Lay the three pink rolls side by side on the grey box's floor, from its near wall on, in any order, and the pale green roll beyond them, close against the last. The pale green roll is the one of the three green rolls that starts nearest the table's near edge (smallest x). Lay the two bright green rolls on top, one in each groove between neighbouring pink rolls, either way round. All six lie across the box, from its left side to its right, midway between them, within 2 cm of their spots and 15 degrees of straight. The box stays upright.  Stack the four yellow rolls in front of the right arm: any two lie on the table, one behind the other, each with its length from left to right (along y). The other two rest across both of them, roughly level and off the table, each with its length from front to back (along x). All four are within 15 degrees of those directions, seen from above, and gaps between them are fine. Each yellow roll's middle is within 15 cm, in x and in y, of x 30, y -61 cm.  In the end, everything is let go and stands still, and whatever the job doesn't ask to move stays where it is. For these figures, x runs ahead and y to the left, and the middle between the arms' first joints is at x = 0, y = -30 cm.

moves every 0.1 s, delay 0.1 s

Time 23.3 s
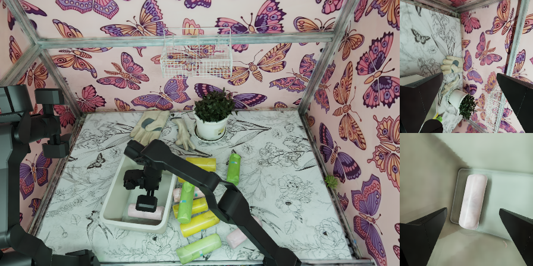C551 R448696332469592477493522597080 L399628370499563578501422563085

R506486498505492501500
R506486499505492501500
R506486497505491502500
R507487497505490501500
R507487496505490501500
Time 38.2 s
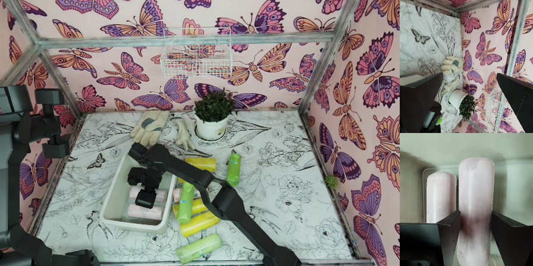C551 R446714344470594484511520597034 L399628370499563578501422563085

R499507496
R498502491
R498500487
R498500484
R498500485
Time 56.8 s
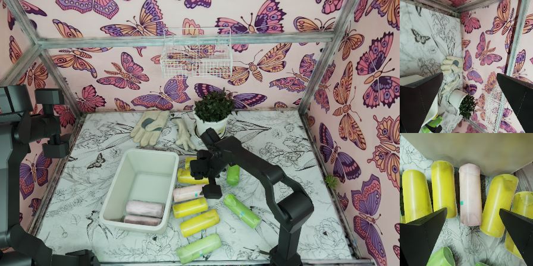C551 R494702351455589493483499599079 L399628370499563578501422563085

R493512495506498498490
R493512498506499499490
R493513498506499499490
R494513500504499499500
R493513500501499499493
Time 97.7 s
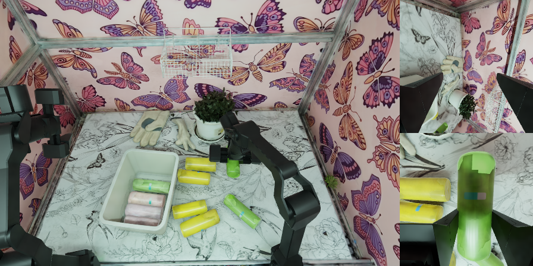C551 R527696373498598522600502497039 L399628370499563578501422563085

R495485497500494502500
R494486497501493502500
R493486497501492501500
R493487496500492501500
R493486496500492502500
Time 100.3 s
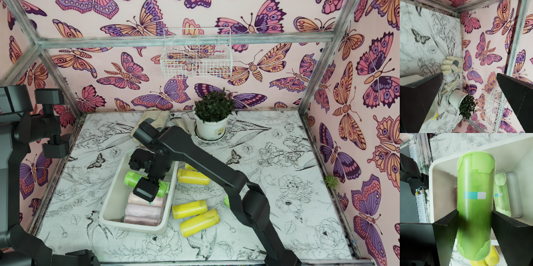C551 R451673331454588486516523596039 L399628370499563578501422563085

R487499482500492503500
R498500498
hold
hold
hold
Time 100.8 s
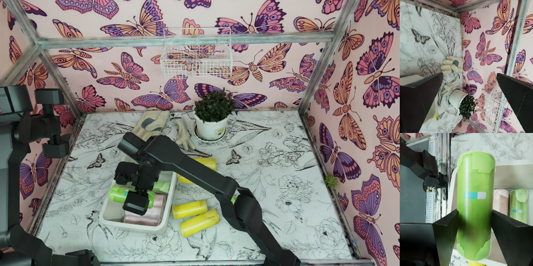C551 R445673323452586481503524597039 L399628370499563578501422563085

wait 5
R500506499499500498500
R499512500499500497500
R500516500498500496500
R500516500498500495500
R500516500498500495500
R501516500498500496500
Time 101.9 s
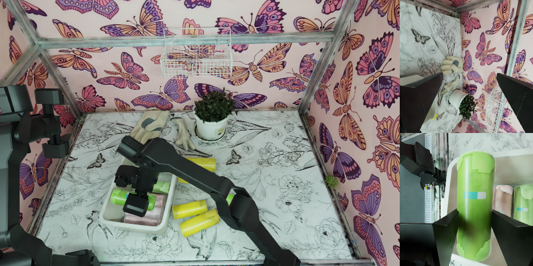C551 R445679323457588478505526596039 L399628370499563578501422563085

R500515500498500496500
R500515500497500496500
R500515500498500496500
R501515501498500496500
R501515500498500497500
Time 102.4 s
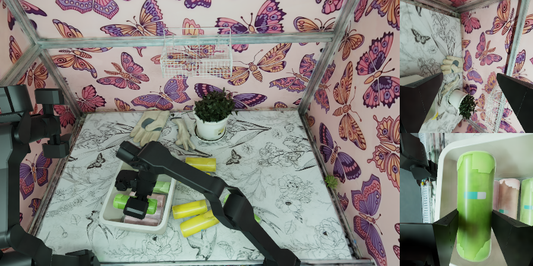C551 R445687323464590475507530595039 L399628370499563578501422563085

R500515501498500497500
R500515500498500496500
R500515501499500497500
R500515500499500497500
R501515501
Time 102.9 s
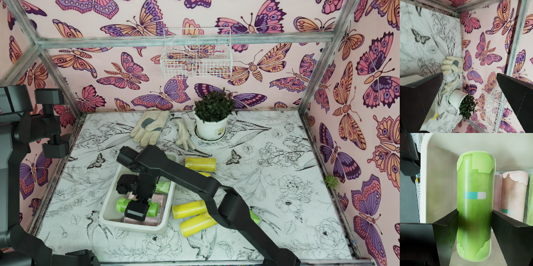C551 R445695323469591472509532594039 L399628370499563578501422563085

R500515501499500498500
R500516500498500497500
R500515500498500497500
R501515501
R501515499499500498500
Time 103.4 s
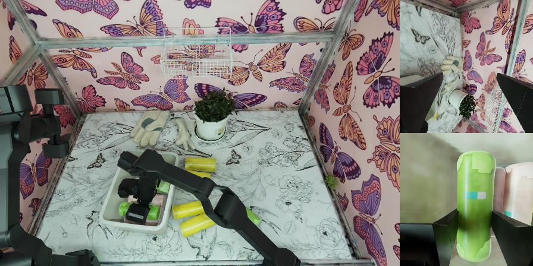C551 R446701323472591470510534594039 L399628370499563578501422563085

R500511500
R500504500
R500504500
R501506501
R500502500500500499514
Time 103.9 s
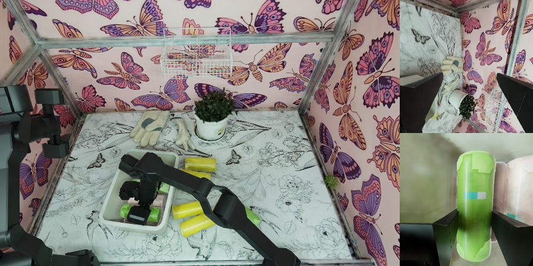C551 R446706323473591469510534593039 L399628370499563578501422563085

R500500500500500499513
R500500500500500500508
R501500500
R502495502
R502489504501502499500
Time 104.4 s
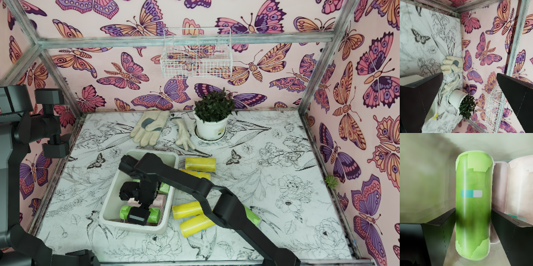C551 R445705323474591469510534593050 L399628370499563578501422563085

R502485505
R502487504501502499500
R502487503502503499500
R504487503502505499500
R504485503503506499500
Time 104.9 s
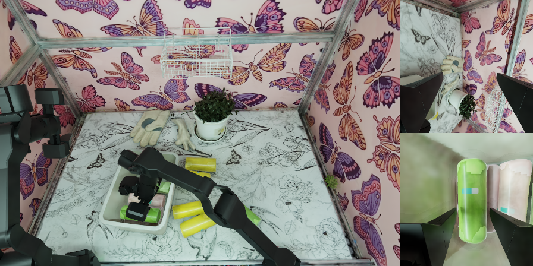C551 R447699325473593473516532594050 L399628370499563578501422563085

R504485503503505499500
R504485502503507498529
R505485500503508498529
R506485501504509497516
R506487499505509497500
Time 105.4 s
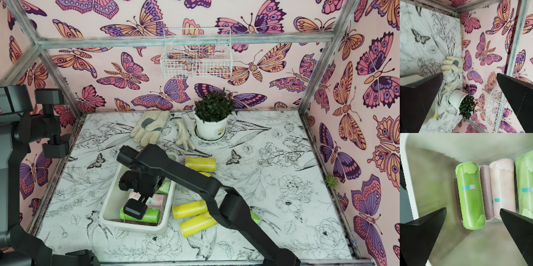C551 R449692326473595481527526593081 L399628370499563578501422563085

R507486498505511497500
R507487497505511497500
R508488498506513497500
R509489497507514497500
R509489497507515497500
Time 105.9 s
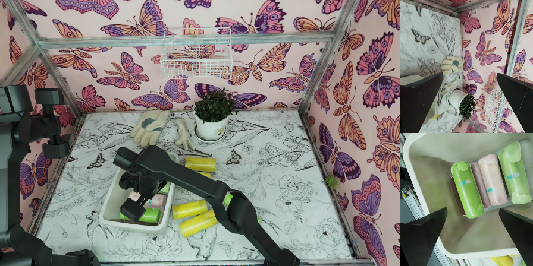C551 R453685325477597498548514587080 L399628370499563578501422563085

R509489496508515497500
R509489495508516496500
R510491495508517496500
R507494497505511498500
R503497499502504499500
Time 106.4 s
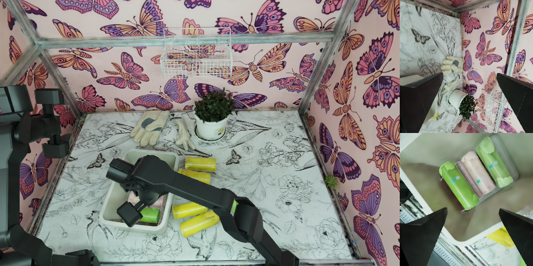C551 R457680323484598515568500574080 L399628370499563578501422563085

hold
hold
hold
hold
R502500501
R508500506
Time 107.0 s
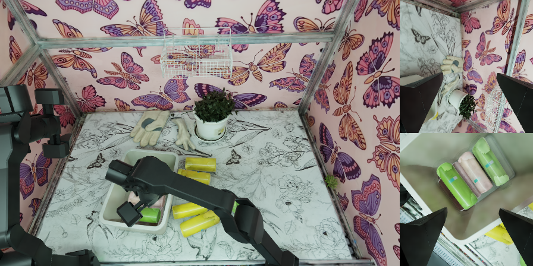C551 R458680323485598516569499572080 L399628370499563578501422563085

R515499512
R524499518
R532500521500500499500
R540502522
R546503523
